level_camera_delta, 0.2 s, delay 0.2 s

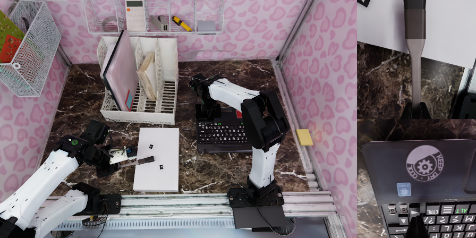R 105 820 456, 3 100 0, 100 -3 0, 0. L -243 784 248, 29 95 5, 24 -2 -97, 10. Camera 875, -2 87 50, 100 2 0

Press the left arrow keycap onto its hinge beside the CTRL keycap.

R498510500501500500500 L500500500500500500490
